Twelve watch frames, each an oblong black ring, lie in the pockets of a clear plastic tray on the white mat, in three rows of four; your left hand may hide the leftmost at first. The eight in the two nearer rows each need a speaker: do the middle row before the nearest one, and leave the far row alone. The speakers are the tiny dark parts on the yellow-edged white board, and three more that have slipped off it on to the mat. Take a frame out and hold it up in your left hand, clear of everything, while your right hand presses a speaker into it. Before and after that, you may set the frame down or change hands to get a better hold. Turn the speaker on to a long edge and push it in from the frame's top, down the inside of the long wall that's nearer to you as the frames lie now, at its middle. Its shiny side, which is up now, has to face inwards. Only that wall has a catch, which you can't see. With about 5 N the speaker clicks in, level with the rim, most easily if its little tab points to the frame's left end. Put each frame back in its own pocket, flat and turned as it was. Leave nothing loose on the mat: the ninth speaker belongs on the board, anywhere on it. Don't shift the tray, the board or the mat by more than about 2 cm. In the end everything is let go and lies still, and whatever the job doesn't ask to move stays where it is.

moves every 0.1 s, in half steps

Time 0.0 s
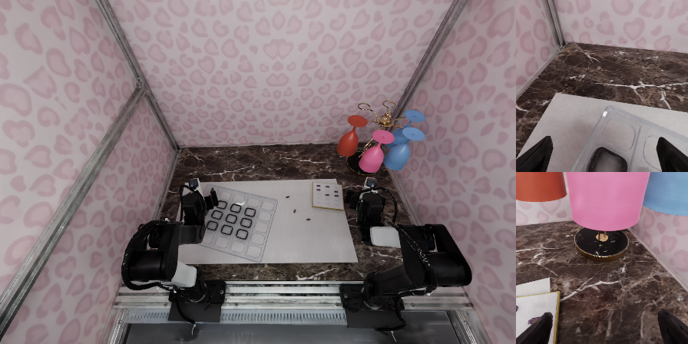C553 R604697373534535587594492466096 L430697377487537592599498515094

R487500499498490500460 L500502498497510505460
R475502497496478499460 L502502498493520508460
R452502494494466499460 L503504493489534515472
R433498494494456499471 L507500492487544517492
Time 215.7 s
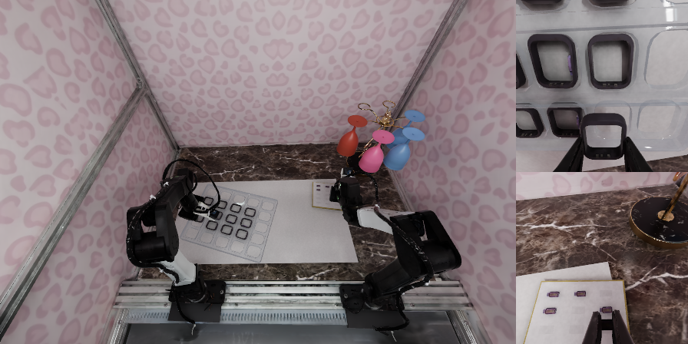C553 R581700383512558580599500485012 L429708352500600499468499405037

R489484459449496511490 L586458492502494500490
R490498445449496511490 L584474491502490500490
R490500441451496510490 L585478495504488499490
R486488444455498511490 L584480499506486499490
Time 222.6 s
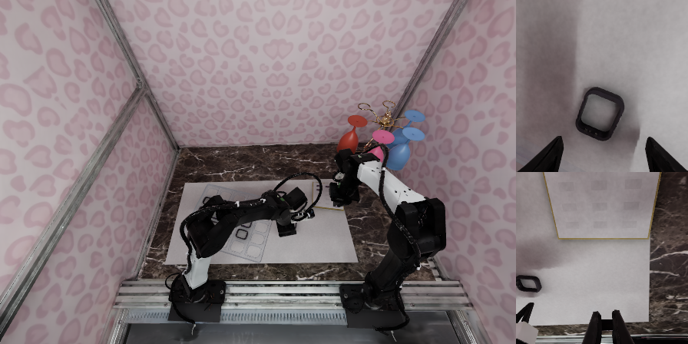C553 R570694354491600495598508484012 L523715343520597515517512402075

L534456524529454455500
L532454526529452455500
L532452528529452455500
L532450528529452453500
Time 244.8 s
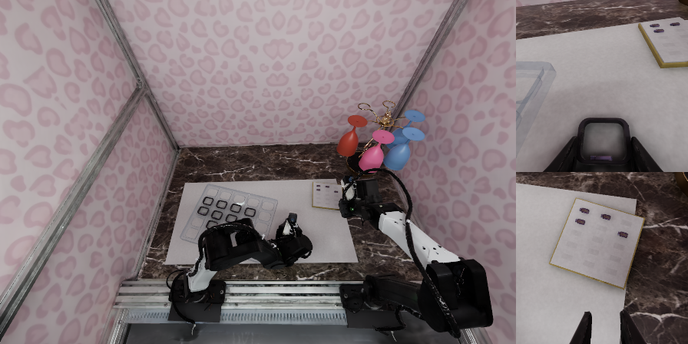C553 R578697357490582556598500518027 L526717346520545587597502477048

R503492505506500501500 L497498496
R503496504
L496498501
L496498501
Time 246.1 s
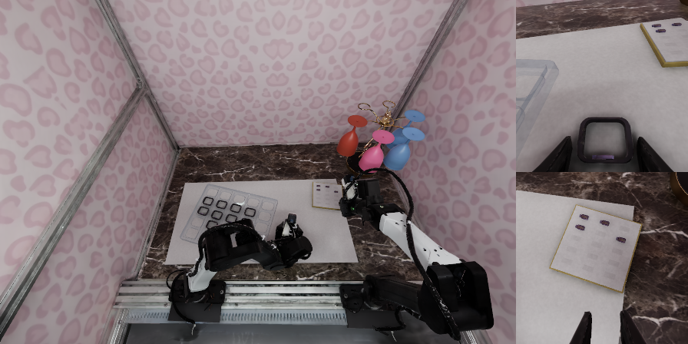C553 R579696358490581558598500518027 L525717345519545587597502478058

L504498501
L504496501
L504498501
hold
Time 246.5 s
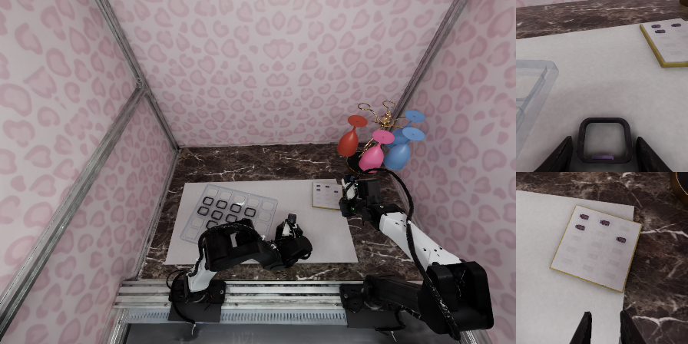C553 R579696358490581558598500518027 L526717345519544587597502477058

L502488502500500500510
L502478500500500500510
L502476500495510507514
L504474499491518514509
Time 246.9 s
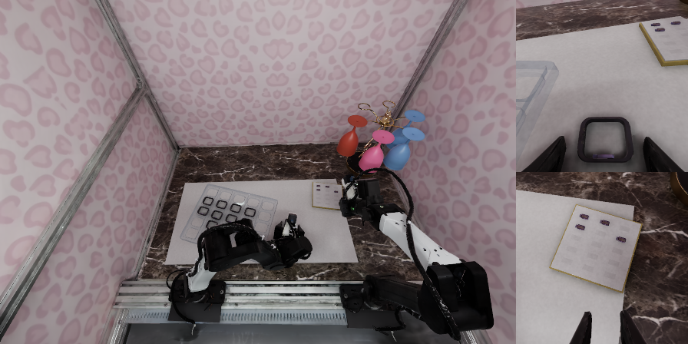C553 R579696358490581558598500518027 L526716345520546587597504475073

L506472499486530519505
L502478500481538526500
L498488498480542533500
L499494494479546535500
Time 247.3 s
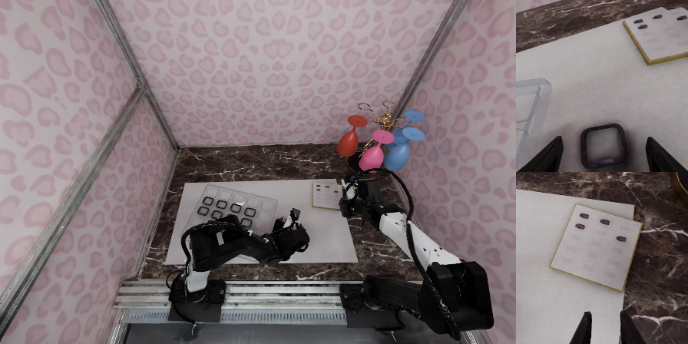C553 R579696357490581558598500518027 L526712346528554580591511461075

L499498488477548537500
L501496487475550538500
L504490491477550536500
L511482494476550532500
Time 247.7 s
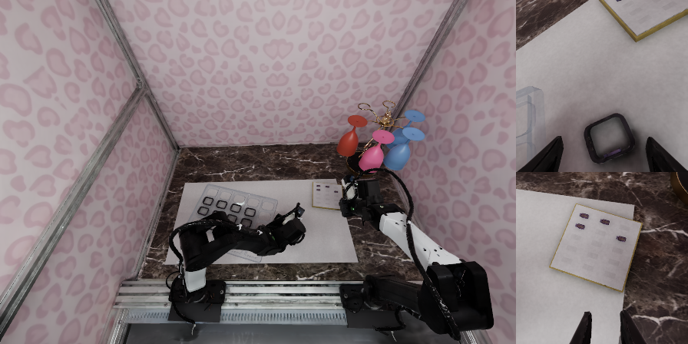C553 R579696357490581558598500518027 L525713346532567566578521441075

L511482494476550532500
L509484494476550532500
L505488493476550532500
L503490493476550532500
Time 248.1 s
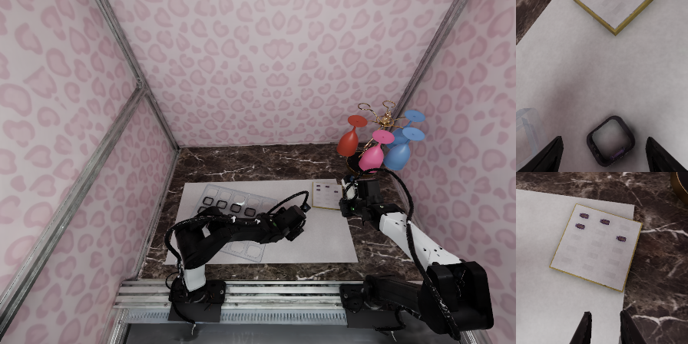C553 R579696357490581558598500518027 L527711347534579552559524423075

L500494492476550534500
L500500492474550534500
L496510489473550536500
L489520486471550539500
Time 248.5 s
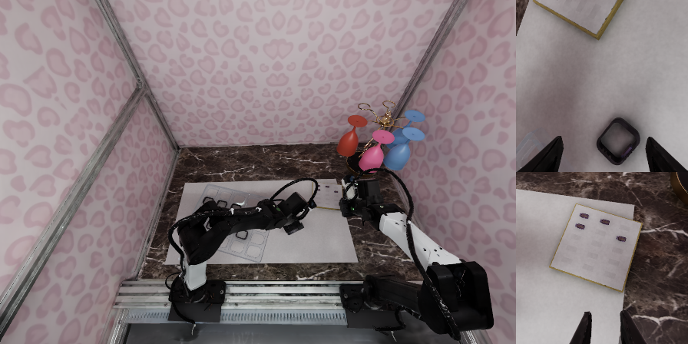C553 R579696357490581558598500518027 L529709350532587538538525411075

L486520482469550539500
L486518482469550539500
L485516479471548539500
L481516475471548539500
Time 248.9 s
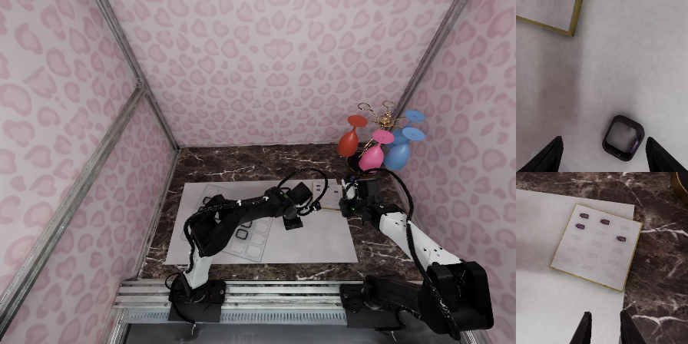C553 R579696357490581558598500518027 L530710351523595523513520403075

L478516472469548539500
L476514472469546539500
L474512473471542535500
L471510471470538533500
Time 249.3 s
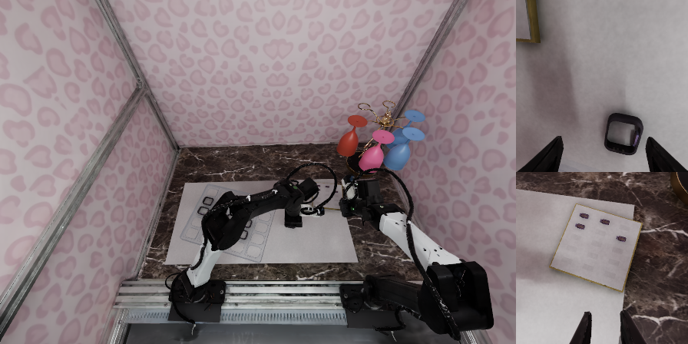C553 R579696357490581558598500518027 L530711350512599511489512401075

L471516471473526526500
L472520473478516521500
L472524473481506516500
L477520478484502512500
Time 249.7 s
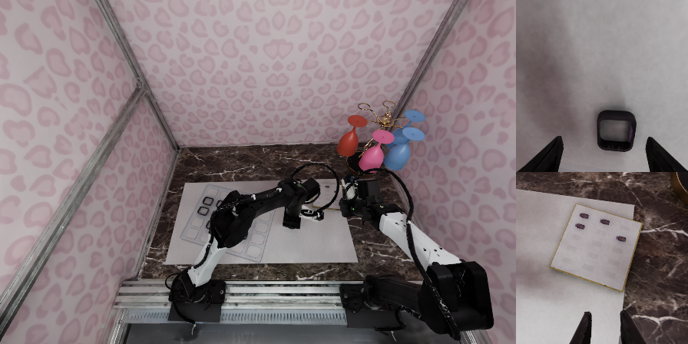C553 R579696357490581558598500518027 L528714349504600504479505402075

L484518483486500509500
L487518484485500507500
L487520484485498507500
L487518484487498507500
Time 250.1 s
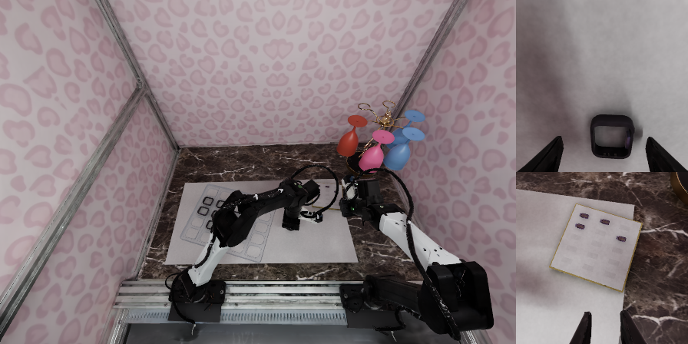C553 R579696357490581558598500518027 L527717348501600502479502402075

L489510486489498504500
L489504488489498504500
L489504488489498504500
L491504488489498504500
L491504488488498502500
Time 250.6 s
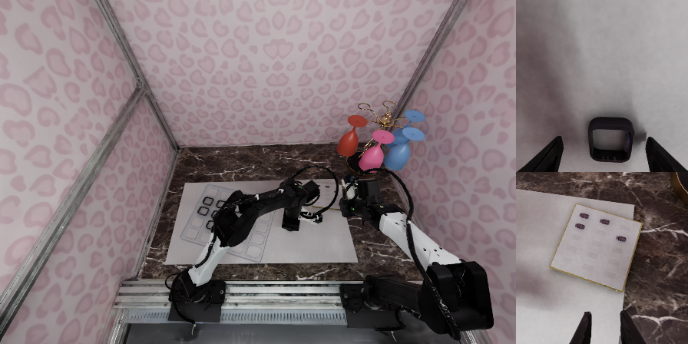C553 R579696357490581558598500518027 L527718348500600501479501402075

L491502488490498502500
L492500489490498502500
L494500493494498501500
L497500495
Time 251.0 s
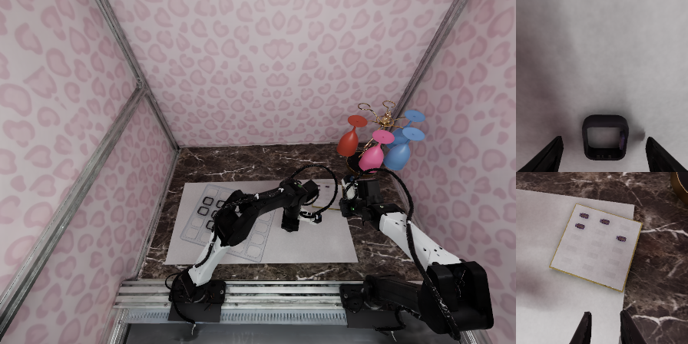C553 R579696357490581558598500518027 L526718347499600498479498402075

hold
hold
hold
hold
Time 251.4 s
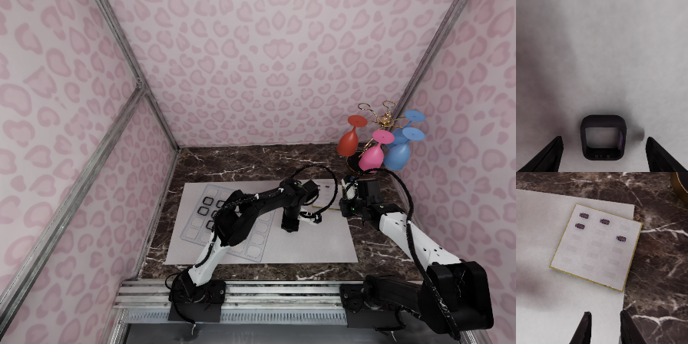C553 R579696357490581558598500518027 L526718347499600497479497402075

L498500500500500500460
L500500500500500500460
L500500500500500500460
L500500500500500500462
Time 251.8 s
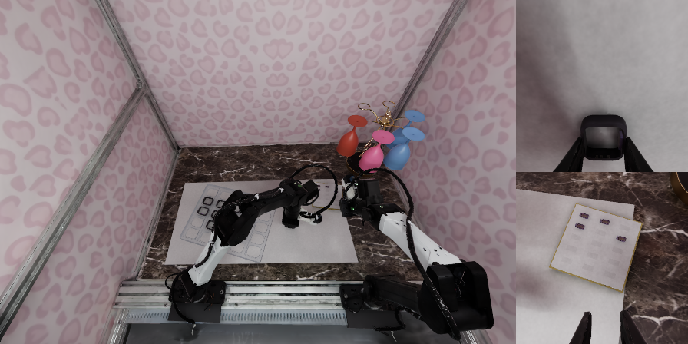C553 R579696357490581558598500518027 L526718347499600497479497402037

L498500500500500500464
L500500500500500500464
L498502500500500500464
L500484500
L498466500
L484438501
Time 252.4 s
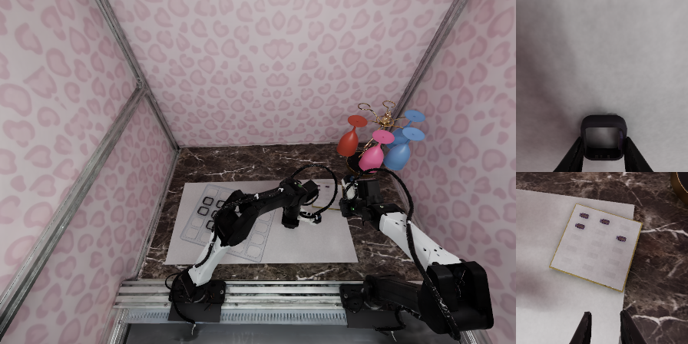C553 R579696357490581558598500518027 L525717346498600496480496402037

L470412504502502500490
L446414507
L428420509507504494490
L414438508507506494490
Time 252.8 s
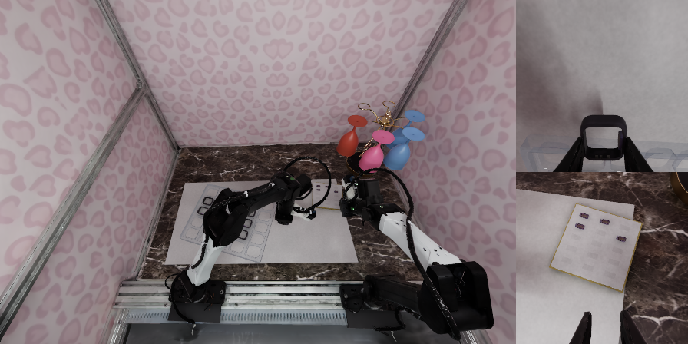C553 R579696357490581558598500518027 L516709347497600495481495402037

L409462505505508497490
L419476511507508496490
L423482514509508496490
L424480516513510493490
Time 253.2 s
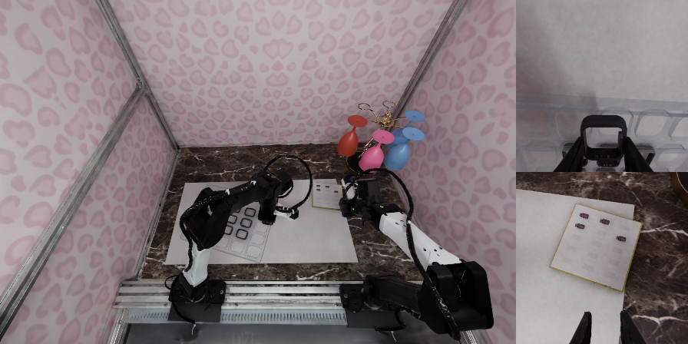C553 R579696357490581558598500518027 L500707346496600493481492402037

L423478520513510493490
L423478522515510493490
L423480522515510495490
L421484521514512497490
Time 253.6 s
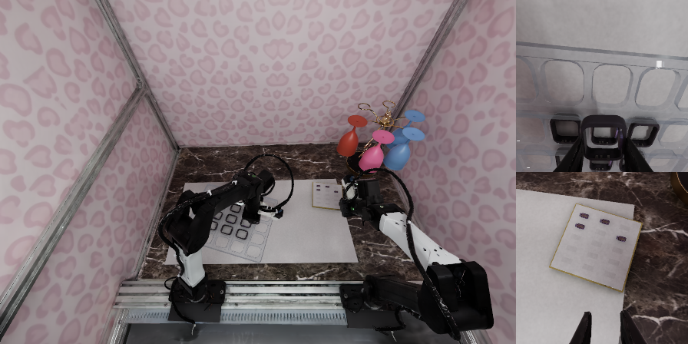C553 R579696357490581558598500518027 L486707347497600494480494402037

L420484519514512497490
L418486519514512497490
L416486518512512498490
L416486520512512498490
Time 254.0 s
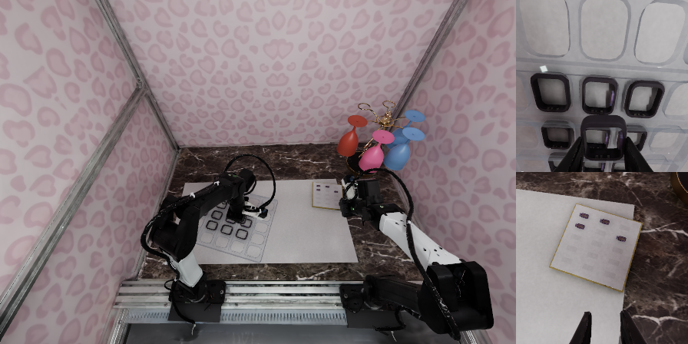C553 R579696357490581558598500518027 L472706348498600496479495402037

L416486520512512499490
L417488515512514499490
L417488513512514499490
L415488516512514499490
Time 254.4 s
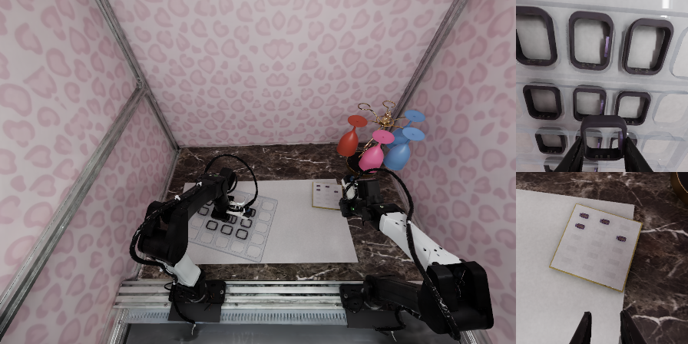C553 R579696357490581558598500518027 L457706349499600497479497402037

L413488516511514502490
L415490516511514502490
L415490514511514502490
L415492512511516502490
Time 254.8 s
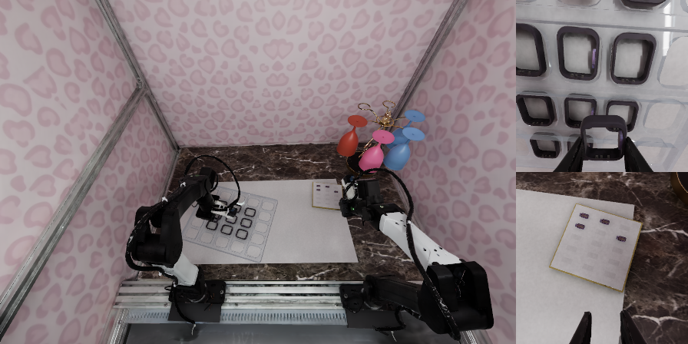C553 R579696357490581558598500518027 L442706350499600499478499402037

L425490512511516502490
L433492510509516502490
L441492510508514500490
L449492509508512500490
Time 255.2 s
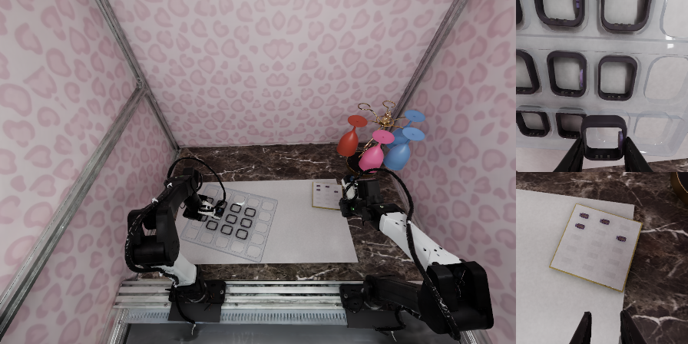C553 R579696357490581558598500518027 L430707351499600500476500403037

L467492509508512500490
L477500509506512501490
L484506510506510499490
L483510508506506499490
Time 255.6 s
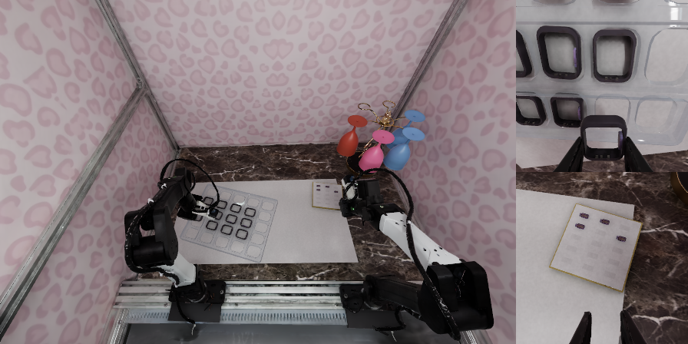C553 R579696357490581558598500518027 L426707352499600502473502404037

L485512505504506499490
L491512504
L495514505
L499518504
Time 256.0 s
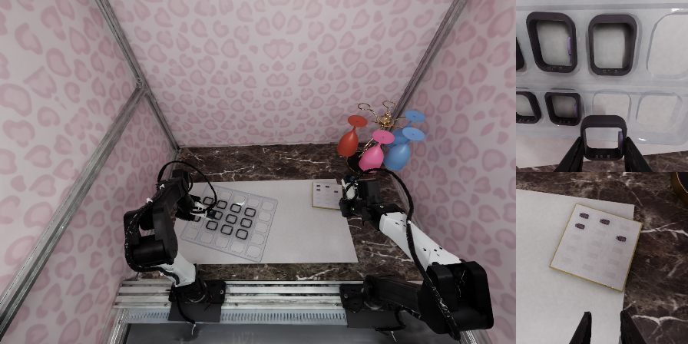C553 R579696357490581558598500518027 L424708352499600503472503404037

L503520504
L503516504
L501510506
L501504506
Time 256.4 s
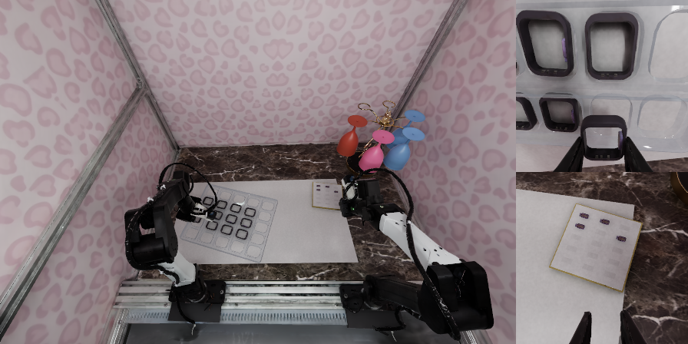C553 R579696357490581558598500518027 L424710352499600503472502404037

L503504504
L503504504
L502504502
hold
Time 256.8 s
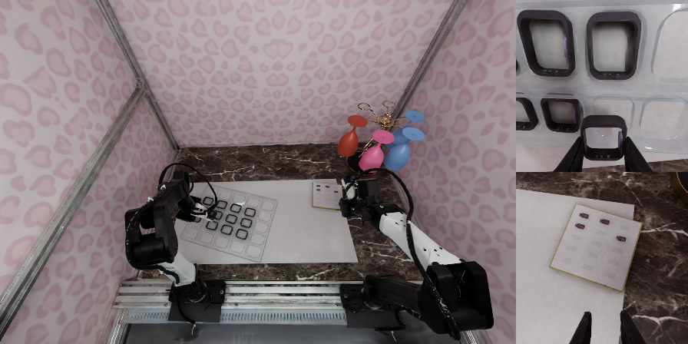C553 R579696357490581558598500518027 L424711352499600504471503404037

hold
hold
hold
L501504496496500499490
L501508494494498499490
